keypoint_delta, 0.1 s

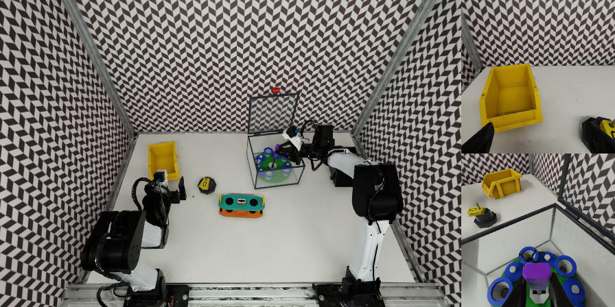R 193 738 620, -85 39 37, 39 0 92, 21. L -242 757 490, 1 16 99, 100 -1 -1, 94. Camera 886, -1 77 63, 100 1 0

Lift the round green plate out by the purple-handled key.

R484495474530503564527504527 L500500500
